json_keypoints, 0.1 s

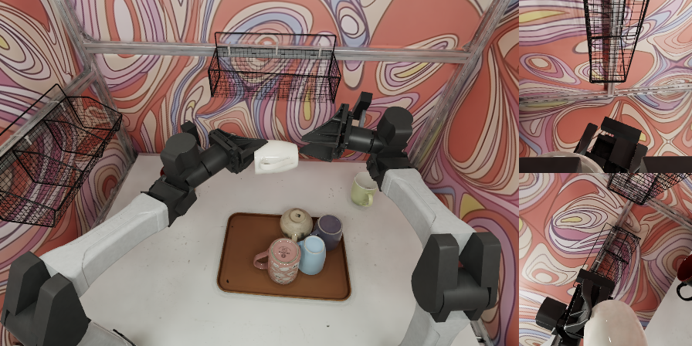R 417 -86 366, 20 98 6, 48 -4 -88, 74. L 401 14 376, 74 -67 6, -9 -1 100, 8. Camera -85 -11 790, 69 5 -72, 6 -100 -1
{"right": {"points": [393.0, -203.7, 358.2, 394.3, -84.5, 407.2, 439.2, -88.1, 324.7]}, "left": {"points": [313.2, 94.9, 369.1, 400.2, 13.9, 390.3, 402.7, 14.0, 362.7]}}

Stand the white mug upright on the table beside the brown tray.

{"right": {"points": [385.5, -232.1, 371.8, 397.2, -112.8, 403.4, 429.5, -118.3, 349.6]}, "left": {"points": [316.6, 90.8, 372.1, 402.5, 8.7, 391.0, 405.7, 9.9, 371.3]}}
